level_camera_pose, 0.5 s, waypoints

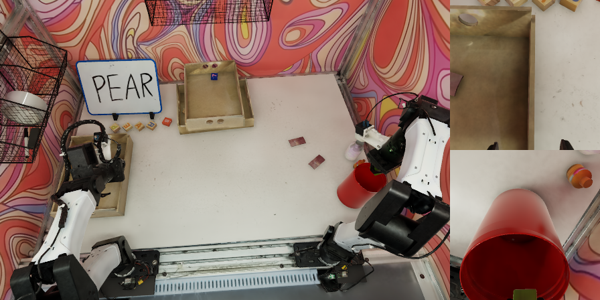R 417 692 349, 2 100 2, 89 -3 46, 13. L -366 761 405, -6 74 67, 100 0 8, 39. Camera 870, -2 86 51, 100 2 0
R604673337502600502589497546013 L409690351494574567600500508039

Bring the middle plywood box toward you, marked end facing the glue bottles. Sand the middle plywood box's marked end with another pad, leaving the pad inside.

R604673337502600502589497546059 L419686365490573568599500515040
